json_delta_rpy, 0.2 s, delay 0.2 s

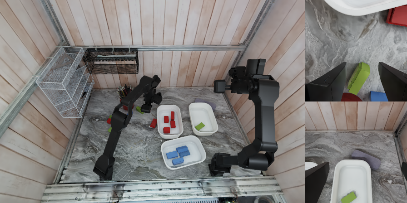R 302 -333 378, 74 0 -67, 0 -100 0, 86. L 404 62 100, 8 0 -100, -96 26 -8, 37. Camera -199 56 875, 64 -2 -77, -3 -100 0

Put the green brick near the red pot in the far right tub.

{"left": {"position": {"x": 5.2, "y": 15.6, "z": -13.0}, "rotation": {"roll": -0.3, "pitch": 1.7, "yaw": -6.8}}}
